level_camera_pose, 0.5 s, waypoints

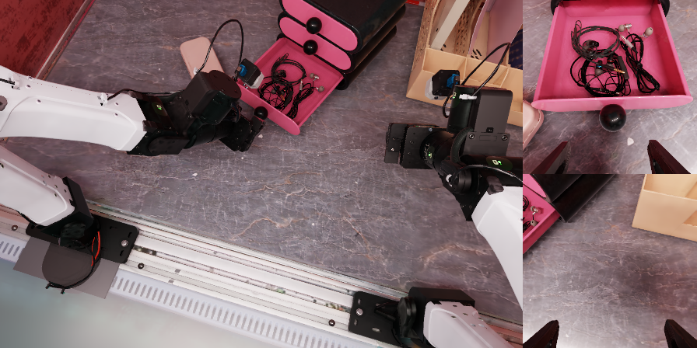R 271 580 323, 3 76 65, 100 0 -4, 85. L -26 638 403, 49 66 57, 75 0 -66, 63. Camera 704, 0 92 40, 100 0 0
R568645331503576565600500496085 L494659351549566557575500434063

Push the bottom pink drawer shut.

R568645331503576565600500496084 L496662353551565557575500434064
